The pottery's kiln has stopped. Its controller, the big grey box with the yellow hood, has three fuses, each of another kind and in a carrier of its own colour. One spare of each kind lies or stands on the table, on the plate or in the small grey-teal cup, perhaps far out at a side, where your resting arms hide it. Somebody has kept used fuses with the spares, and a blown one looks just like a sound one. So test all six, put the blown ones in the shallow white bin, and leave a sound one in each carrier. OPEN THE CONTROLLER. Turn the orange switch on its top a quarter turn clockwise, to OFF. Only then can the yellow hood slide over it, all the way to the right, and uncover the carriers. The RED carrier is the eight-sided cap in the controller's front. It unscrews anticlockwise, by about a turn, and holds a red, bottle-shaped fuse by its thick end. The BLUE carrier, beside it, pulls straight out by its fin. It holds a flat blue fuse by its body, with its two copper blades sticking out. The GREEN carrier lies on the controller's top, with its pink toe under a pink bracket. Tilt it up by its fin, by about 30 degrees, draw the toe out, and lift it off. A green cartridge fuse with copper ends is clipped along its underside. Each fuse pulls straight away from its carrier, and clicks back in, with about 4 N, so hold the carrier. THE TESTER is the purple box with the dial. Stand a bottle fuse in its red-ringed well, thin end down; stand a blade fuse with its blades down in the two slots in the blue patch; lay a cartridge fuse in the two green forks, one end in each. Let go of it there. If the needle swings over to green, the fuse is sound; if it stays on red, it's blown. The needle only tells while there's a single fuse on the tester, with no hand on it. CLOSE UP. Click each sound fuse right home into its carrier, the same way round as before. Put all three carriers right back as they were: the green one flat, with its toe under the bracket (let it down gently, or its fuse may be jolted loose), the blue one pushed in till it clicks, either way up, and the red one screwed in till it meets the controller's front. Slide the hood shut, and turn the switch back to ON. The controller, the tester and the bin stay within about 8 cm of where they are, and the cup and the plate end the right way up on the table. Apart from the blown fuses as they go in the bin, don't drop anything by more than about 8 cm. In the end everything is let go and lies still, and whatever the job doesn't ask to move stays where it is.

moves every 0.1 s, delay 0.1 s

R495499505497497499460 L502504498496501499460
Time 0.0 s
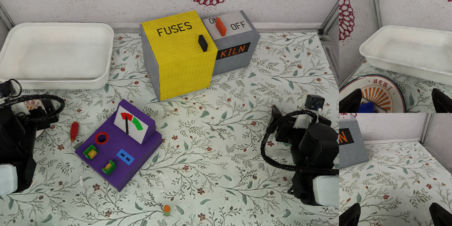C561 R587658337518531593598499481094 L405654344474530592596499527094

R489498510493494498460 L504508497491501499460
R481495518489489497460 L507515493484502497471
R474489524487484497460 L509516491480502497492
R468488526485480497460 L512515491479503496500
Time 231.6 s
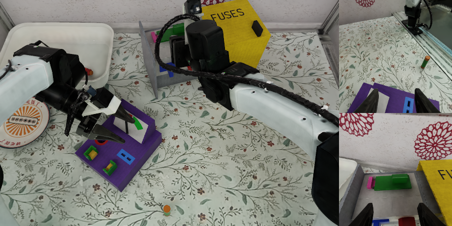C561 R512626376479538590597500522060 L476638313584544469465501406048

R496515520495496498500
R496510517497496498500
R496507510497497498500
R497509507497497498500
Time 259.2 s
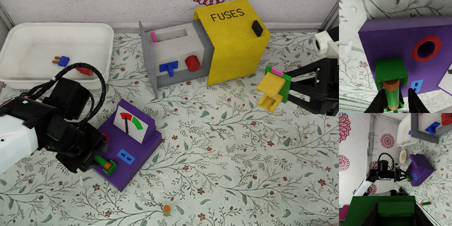C561 R550599317409529529534593513040 L459658303527596503559481578031

L498507496499499503469
L498506497499499502469
L499503500500499501486
L499501500500500500486
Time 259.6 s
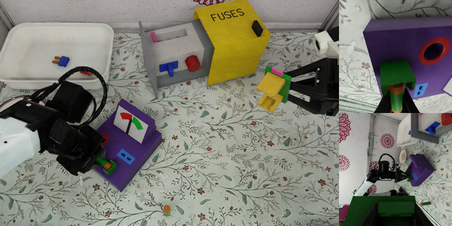C561 R550599317409529529534593513040 L458659301525597502559483579015

L499495500500500501486
L499488499
L498478498499500501490
L497468498
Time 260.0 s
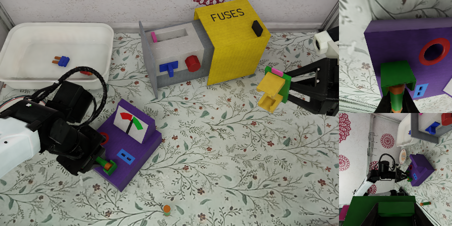C561 R550599317409529529534593513040 L458659302525597502559483579015

L495461507500498500490
L492459516501496500490
L489464525502494500490
L485473531502492501490
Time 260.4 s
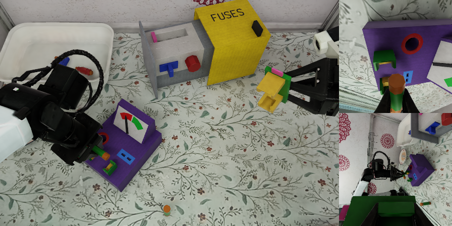C561 R550599317409529529534593513040 L458648306525597505557481580015

L484480533502491501490
L485481536504491501490
L487481540506491500490
L488481542508491499490
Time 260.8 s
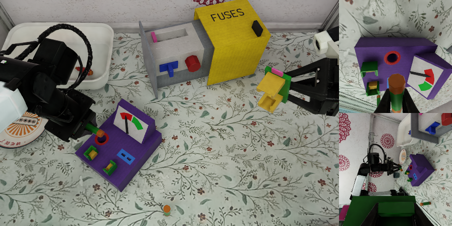C561 R550599317409529529534593513040 L455643318523597511550478584015

L491485531506493499490
L491486534508493498490
L492486539510493498490
L490485549512491497490
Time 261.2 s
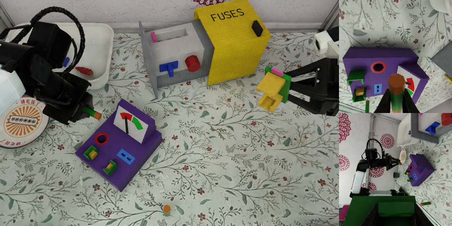C561 R550599317409529529534593513040 L452640328522596517544474586015

L492486540510493498490
L492486542512493498490
L491486544513493497490
L489486551514492497490
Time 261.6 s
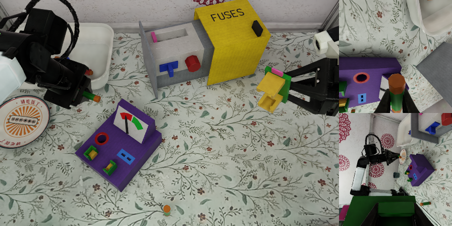C561 R550599317409529529534593513040 L451639339522594526538467587015

L491486543513493497490
L491487544513493498490
L491488546514493497490
L488488555516492497490
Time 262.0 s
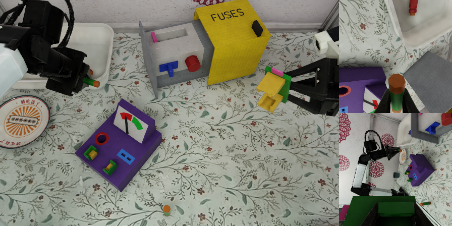C561 R550599317409529529534593513040 L449639350522591535531459586015

L489489545514493498490
L489489545514493498490
L489490548515493498490
L486491555517492497490
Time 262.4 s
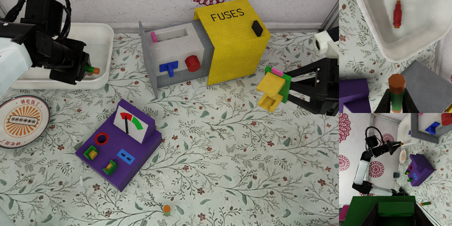C561 R550599317409529529534593513040 L447640361521587544525452584015

L487491545515493498490
L486493544515493498490
L486493547515493498490
L484498554516492498490
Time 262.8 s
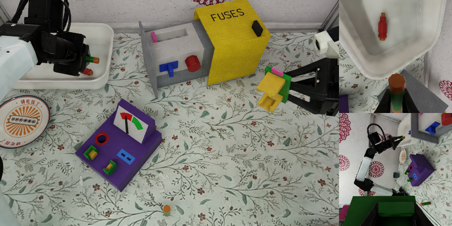C561 R550599317409529529534593513040 L445643372519583553519444581015

L486496543513494499490
L486498541513494499490
L485497543514493499490
L483501550515492499490
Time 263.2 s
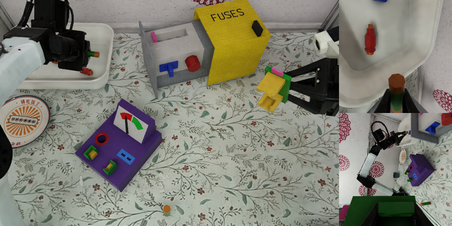C561 R550599317409529529534593513040 L442649382516579559514439578015

L485499540513494499490
L484503537512494500490
L483503538512494500490
L482509543513493500490
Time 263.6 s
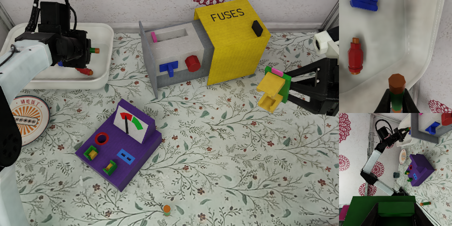C561 R550599317409529529534593513040 L440656391512576564509435575015

L484505536511495500490
L484506531510495500490
L485502529510496500490
L486501531510496501490
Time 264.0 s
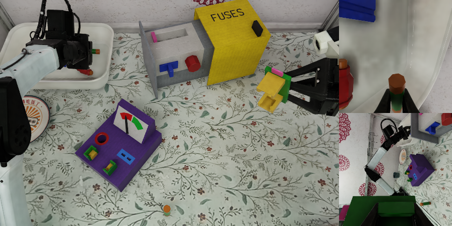C561 R550599317409529529534593513040 L437665398509574567506432573015

L486503528509496501490
L487500523508496501490
L489498519507497500490
L489494518507498500490
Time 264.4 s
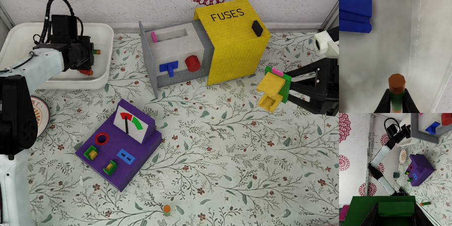C561 R550599317409529529534593513040 L436671402507572569504431572015

L490493517507498500490
L490494515507498500490
L490496514506498500490
L490497514506498500490
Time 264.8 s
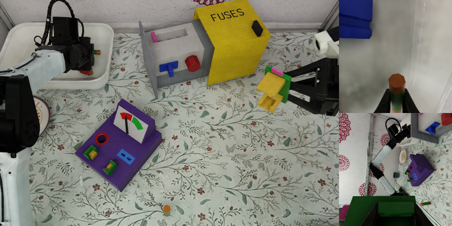C561 R550599317409529529534593513040 L435673404506571570503430571015

L490497513505499500490
L491494512505499500490
L491490512506499500490
L492488512506499500526
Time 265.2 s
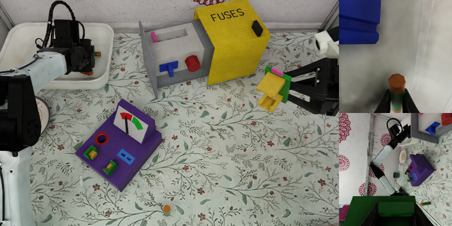C561 R550599317409529529534593513040 L435675404506572569503430572015

L492488512506499500526
L492489511505499501521
L493497505
L495498504
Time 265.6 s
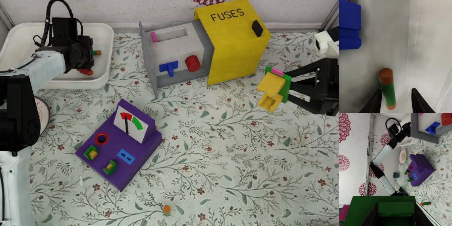C561 R550599317409529529534593513040 L434673407505569572502428569040

L499497502
L500498501
L501498501
L501498501
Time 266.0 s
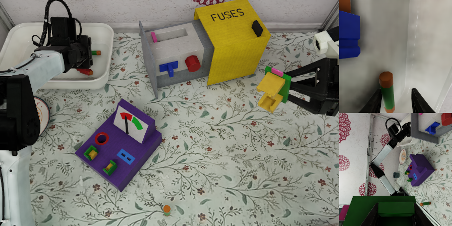C561 R550599317409529529534593513040 L433673407504569573502427569040

L501498501
hold
hold
hold
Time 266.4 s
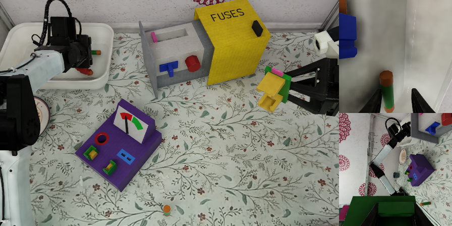C561 R550599317409529529534593513040 L433672407504568573503427568040

hold
L502488494501501500500
L503477489501502500500
L508463477501506503500
L512445468503510505500
L519434460506517507500
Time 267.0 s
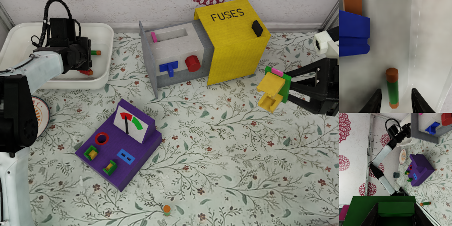C561 R550599317409529529534593513040 L433671403504570571506428570040

L524433456508521508500
L531444450507525509500
L535453448506527509500
L535461452506526508500
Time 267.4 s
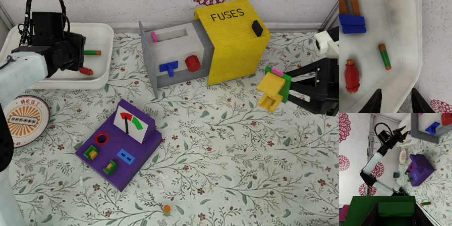C561 R550599317409529529534593513040 L436653390510567574523426563040

L532465456506525507500
L528471461505522506500
L527475459504522505500
L528477456503522505500
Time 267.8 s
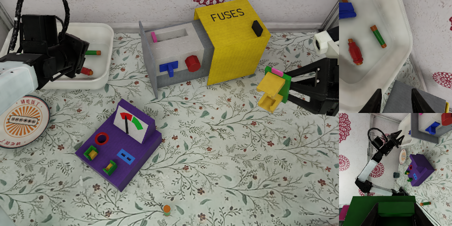C561 R550599317409529529534593513040 L442643378520564575542426552040

L527480457503521504500
L528480456503521504500
L528482454503522504500
L526485456502520504500
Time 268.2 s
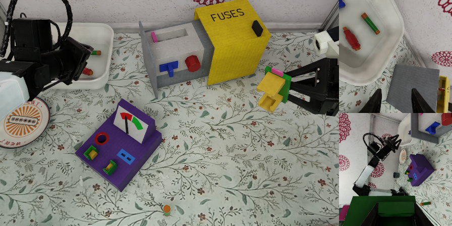C561 R550599317409529529534593513040 L447637367529562573554426541040

L527486454502521504500
L527486452502522504500
L525490455501521504500
L525490453502522503500
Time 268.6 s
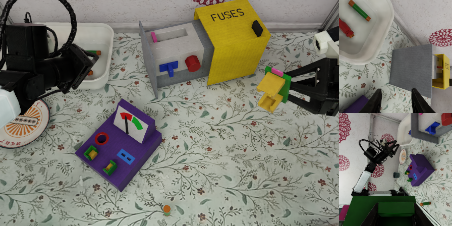C561 R550599317409529529534593513040 L453632356538562569564429528040

L526492452502523503500
L524495454501520503500
L526494453502522502500
L526494451503523502500
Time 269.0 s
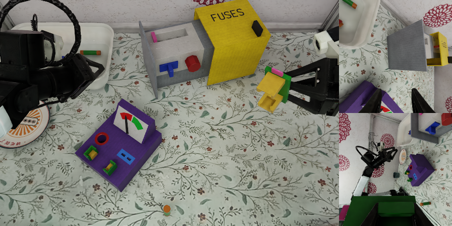C561 R550599317409529529534593513040 L458629345547561564571431514040

L523496455502520502500
L523496453503521502500
L525496451503523502500
L521499456502520501500
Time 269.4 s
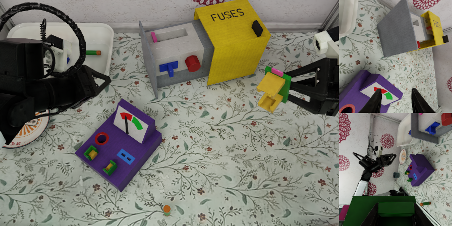C561 R550599317409529529534593513040 L463626335555561557575434497040

L522500454503521501500
L522501451503523501500
L520502456502520500500
L521501454503521500500
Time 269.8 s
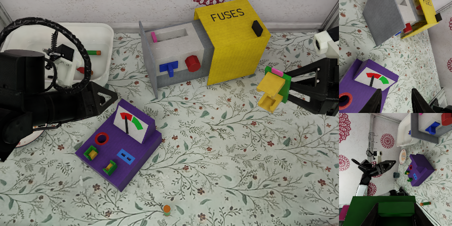C561 R550599317409529529534593513040 L467626324563560549575437481040

L521504451503523500500
L518505456502520500500
L518505454503521500500
L519507452504522500500
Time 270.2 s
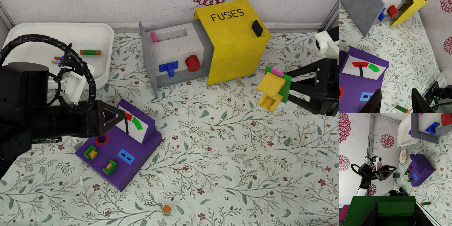C561 R550599317409529529534593513040 L472626314569560541572440465040

L517507457503520499500
L516508455504521499500
L516510453505522499500
L514510459503519499500
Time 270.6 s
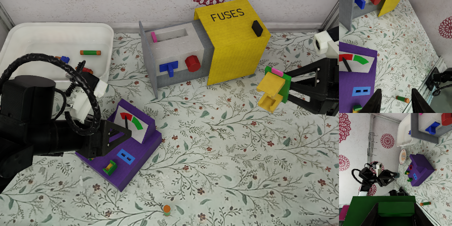C561 R550599317409529529534593513040 L476627304574559531566444450040

L514511457505520499500
L515513457507522499500
L517518452509525498500
L517517454512526497500
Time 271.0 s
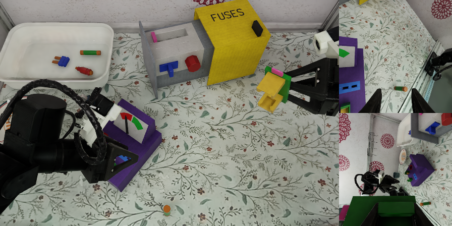C561 R550599317409529529534593513040 L480632293578560521556449435040

L517518460515525496500
L517518463517524495500
L516519468519523494500
L515518473520522493500
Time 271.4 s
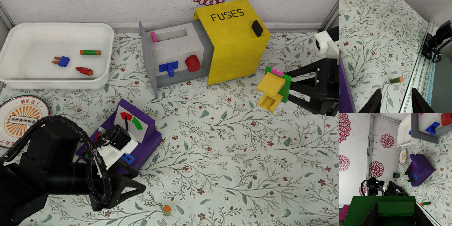C561 R550599317409529529534593513040 L484640282581558510540459418040

L515518479522521493500
L516518483523520492500
L516519487524519491500
L516520491525517491500
